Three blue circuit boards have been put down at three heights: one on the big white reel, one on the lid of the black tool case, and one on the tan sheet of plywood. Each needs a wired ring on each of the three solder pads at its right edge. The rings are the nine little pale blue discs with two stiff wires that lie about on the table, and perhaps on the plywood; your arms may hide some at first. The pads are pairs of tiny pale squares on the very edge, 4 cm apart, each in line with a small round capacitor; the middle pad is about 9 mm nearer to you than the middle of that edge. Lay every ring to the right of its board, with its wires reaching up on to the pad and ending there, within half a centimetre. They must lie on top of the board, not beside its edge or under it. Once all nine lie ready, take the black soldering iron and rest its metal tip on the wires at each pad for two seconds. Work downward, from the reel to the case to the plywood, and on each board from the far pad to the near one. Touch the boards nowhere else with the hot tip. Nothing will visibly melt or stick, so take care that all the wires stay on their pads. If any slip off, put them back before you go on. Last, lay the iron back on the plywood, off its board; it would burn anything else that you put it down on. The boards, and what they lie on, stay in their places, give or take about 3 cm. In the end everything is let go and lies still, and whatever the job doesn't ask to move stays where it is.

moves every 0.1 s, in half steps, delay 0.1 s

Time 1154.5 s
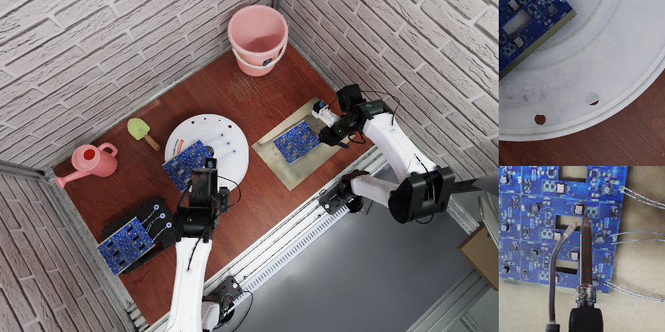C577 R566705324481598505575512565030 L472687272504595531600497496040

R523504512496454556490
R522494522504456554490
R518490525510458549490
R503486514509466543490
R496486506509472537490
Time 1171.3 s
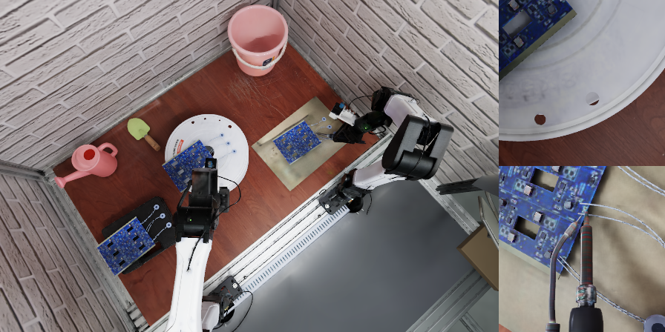C577 R582715327451587490547535581030 L472687272504595531600497496040

hold
hold
hold
hold
hold
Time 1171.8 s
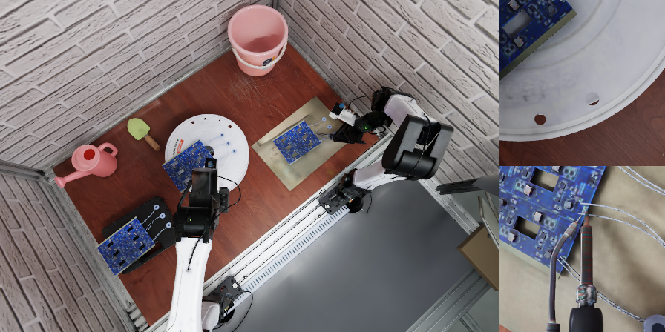C577 R581715327451587490547535581030 L472687272504595531600497496040

hold
hold
hold
hold
hold
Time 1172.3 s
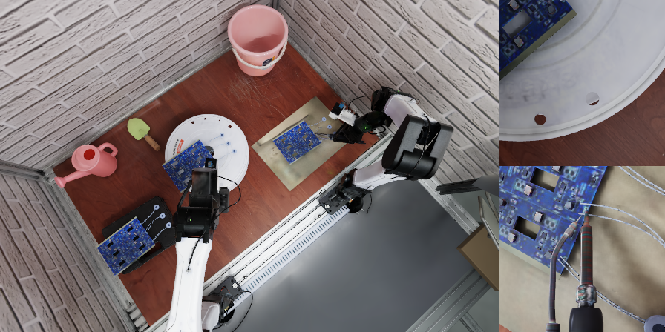C577 R581715327451587490547536581030 L472687272504595531600497496040

hold
hold
hold
hold
hold
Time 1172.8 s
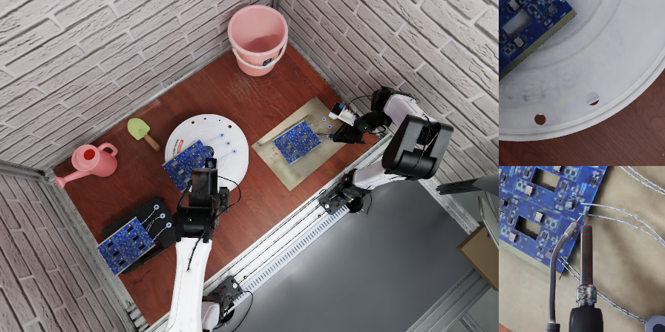C577 R581715327452587490547536581030 L472687272504595531600497496040

hold
hold
hold
R503480508512500497490
R505460516525500492490
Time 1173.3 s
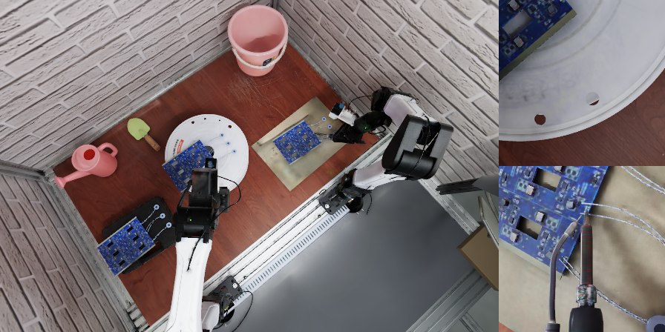C577 R581715327451587489547536581030 L472687272504595531600497496040

R505462516525500492490
R504470526526502496490
R504486530522502500490
R502492532520502501490
R502492534520502501490
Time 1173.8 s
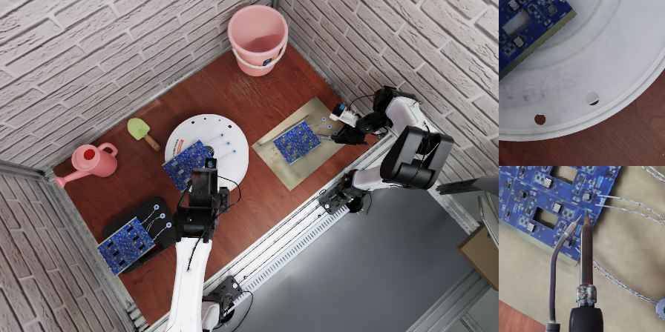C577 R582711325455589491547532582030 L472687272504595531600497496040

R503492536520502503490
R502492534520502503490
R502492532520502503490
R500494528516502503490
R499496520512502501490
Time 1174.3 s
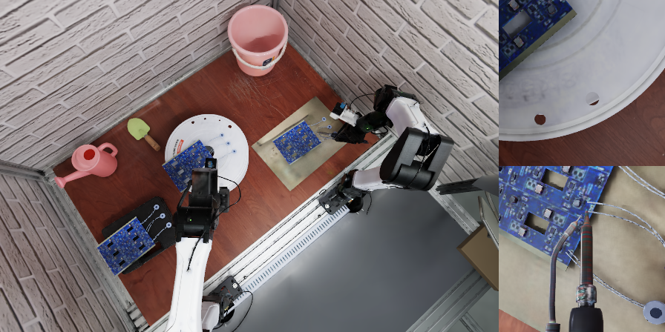C577 R582710327455589495547528584030 L472687272504595531600497496040

R501498510
R500500504
hold
hold
R500502496
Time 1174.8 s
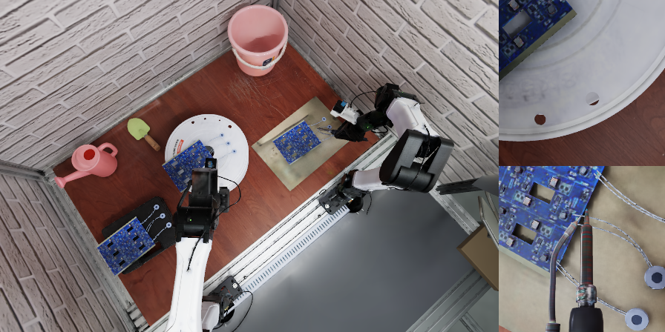C577 R582710329455589500547524585030 L472687272504595531600497496040

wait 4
R509500479500510500490
R515502463502516500490
R515502465502516500490
R512500469502514498490
R510502473500512500490
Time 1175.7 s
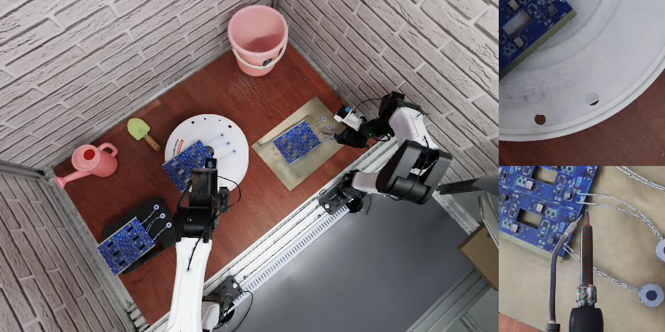C577 R584710324456589505554523581030 L472687272504595531600497496040

R510502469498512500490
R508500473498512500490
R504500478498508500490
R501506480492504503490
R497512484486500505490
